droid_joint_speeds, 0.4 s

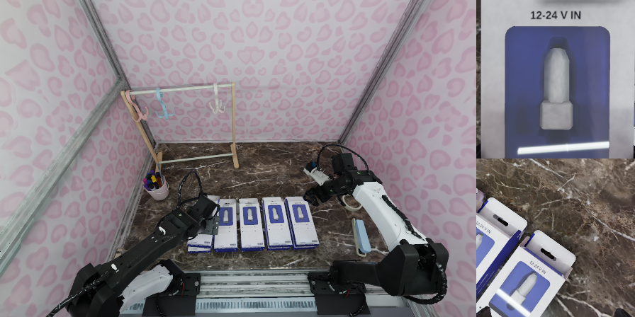R joints 2 76 65 -57 -15 -31, 293 -250 168, 36 27 -89, 59 -81 -1, 97. L joints -37 59 38 -48 -12 -30, 195 202 93, 40 -4 -91, -8 -100 1, 89. Camera -119 65 876, 64 -1 -77, -1 -100 0

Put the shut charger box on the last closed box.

[0.00, 0.00, 0.00, 0.00, 0.00, 0.00, 0.00, -0.01, -0.02, -0.03, 0.00, -0.02, -0.02, 0.11]
